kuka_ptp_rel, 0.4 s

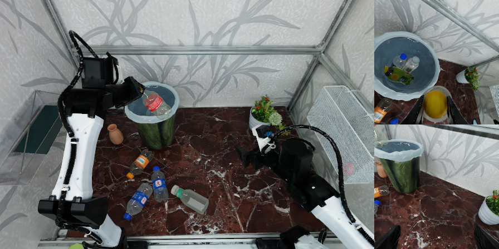R joints 24 49 45 -15 -3 -6, 293 -163 298, 84 44 -32, 49 -87 9, 90. L joints -4 94 121 -60 18 -30, 420 217 434, 77 -36 -53, -1 -83 55, 28. Camera -109 60 886, 64 -1 -77, -1 -100 0

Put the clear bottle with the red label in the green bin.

R: PTP_REL {A1 -19.53, A2 -7.38, A3 -1.24, A4 -12.66, A5 -7.07, A6 -3.00}
R: GRIP(91.2)
L: PTP_REL {A1 0.10, A2 -0.02, A3 -0.04, A4 -0.02, A5 0.07, A6 0.03}
L: GRIP(0.0)
